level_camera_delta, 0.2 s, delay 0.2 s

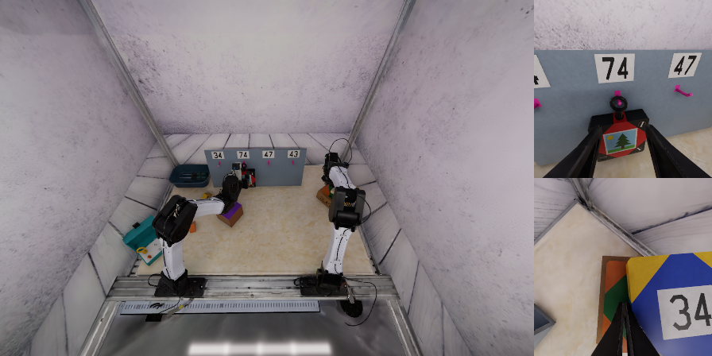R 380 775 631, 42 85 31, 63 -2 -78, 0. L -138 701 653, 16 14 98, 99 -3 -16, 55. Camera 893, 0 75 66, 100 0 0

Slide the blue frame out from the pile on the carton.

R512491494503501499501 L500500500
